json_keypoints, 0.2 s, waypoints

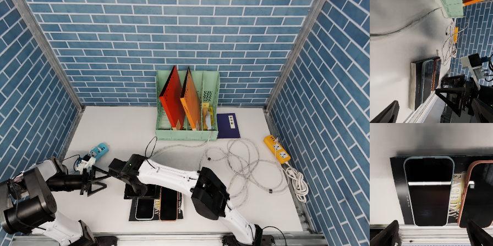R 168 103 92, -1 0 -100, -1 -100 0, 86. L 220 267 121, 23 -87 -43, 11 -41 90, 90. Camera -115 -45 905, 63 -2 -77, -1 -100 1
{"right": {"points": [169.4, 103.1, 211.9, 168.3, 156.3, 91.9, 167.8, 50.1, 91.9]}, "left": {"points": [193.1, 371.9, 171.9, 226.4, 244.3, 170.1, 214.6, 289.7, 71.0]}}

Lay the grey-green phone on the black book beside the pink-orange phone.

{"right": {"points": [196.5, 42.4, 257.0, 193.8, 94.0, 136.3, 193.1, -12.6, 137.8]}, "left": {"points": [193.8, 372.1, 171.6, 226.5, 244.2, 170.1, 214.8, 289.7, 70.6]}}
